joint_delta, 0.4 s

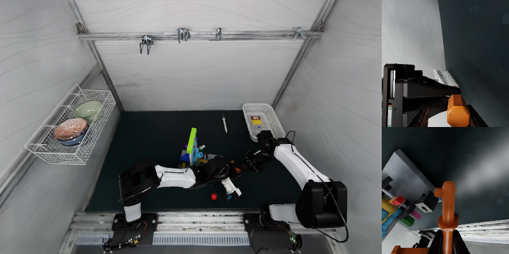R joints 3 77 55 -67 -28 49, 211 -216 125, 1 48 -88, -72 -60 -34, 9. L joints -68 104 59 21 6 104, 185 -184 148, 26 -88 -40, 8 43 -90, 44. Camera -134 37 862, 65 1 -76, 0 -100 -1

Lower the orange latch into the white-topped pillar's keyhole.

R500500500500499500491 L497492506444490481499
